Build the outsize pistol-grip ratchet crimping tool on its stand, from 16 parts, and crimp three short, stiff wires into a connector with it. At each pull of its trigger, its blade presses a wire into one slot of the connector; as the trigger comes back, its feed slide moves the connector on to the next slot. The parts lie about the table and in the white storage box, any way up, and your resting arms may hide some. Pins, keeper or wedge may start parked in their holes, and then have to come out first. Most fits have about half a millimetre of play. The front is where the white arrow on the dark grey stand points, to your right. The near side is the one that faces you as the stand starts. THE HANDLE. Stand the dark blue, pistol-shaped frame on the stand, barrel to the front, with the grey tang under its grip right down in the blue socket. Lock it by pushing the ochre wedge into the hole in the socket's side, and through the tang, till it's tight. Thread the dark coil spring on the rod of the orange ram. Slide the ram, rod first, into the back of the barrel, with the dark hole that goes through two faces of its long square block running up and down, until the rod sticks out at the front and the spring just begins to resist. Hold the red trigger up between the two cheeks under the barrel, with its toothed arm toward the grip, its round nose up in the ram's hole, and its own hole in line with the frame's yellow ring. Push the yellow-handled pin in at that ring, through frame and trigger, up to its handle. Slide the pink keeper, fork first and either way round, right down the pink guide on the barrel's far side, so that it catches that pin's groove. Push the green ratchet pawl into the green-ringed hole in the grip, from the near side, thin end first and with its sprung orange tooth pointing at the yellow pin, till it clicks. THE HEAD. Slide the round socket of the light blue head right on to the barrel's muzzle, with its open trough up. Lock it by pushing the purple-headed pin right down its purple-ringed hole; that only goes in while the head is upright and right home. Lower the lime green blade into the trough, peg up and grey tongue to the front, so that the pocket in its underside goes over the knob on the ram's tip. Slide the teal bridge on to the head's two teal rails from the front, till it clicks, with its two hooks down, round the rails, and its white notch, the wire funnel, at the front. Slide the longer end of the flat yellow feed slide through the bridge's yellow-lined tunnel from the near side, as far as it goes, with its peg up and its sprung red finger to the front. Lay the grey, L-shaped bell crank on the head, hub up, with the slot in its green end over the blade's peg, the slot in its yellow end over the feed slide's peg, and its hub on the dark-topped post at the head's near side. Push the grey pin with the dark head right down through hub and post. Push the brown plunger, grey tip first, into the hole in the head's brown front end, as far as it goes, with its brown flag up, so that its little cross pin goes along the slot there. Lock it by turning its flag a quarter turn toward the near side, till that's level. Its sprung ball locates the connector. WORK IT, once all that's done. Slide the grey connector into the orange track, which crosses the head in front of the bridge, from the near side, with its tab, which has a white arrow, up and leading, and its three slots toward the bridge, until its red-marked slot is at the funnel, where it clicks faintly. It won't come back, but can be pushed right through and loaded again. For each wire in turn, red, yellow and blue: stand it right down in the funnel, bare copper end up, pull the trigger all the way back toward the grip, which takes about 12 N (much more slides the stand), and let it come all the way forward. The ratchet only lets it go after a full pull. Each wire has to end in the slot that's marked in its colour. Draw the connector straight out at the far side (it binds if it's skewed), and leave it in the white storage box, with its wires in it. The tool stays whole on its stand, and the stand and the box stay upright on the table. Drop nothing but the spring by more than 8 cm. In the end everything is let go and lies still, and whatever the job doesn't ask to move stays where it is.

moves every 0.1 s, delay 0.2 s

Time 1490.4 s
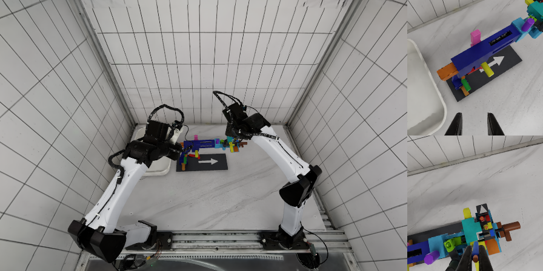C549 R540651388507576564598509480006 L473650362533574559588498453021

R507516504500504496495
R507511503500504497495
R507508502500504497495
R507506502500504497495
R508506501499504497495
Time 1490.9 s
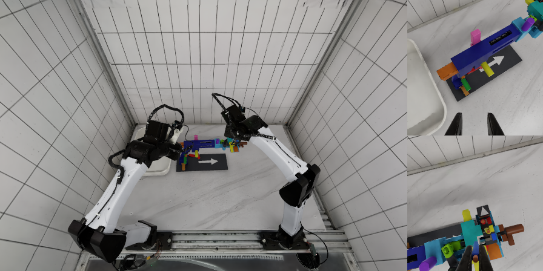C549 R539654389508576565597508479006 L473650362533574559588498453021

R507507501499503497495
R506507501499503497495
R505507500499502498495
R504507500
R503506500
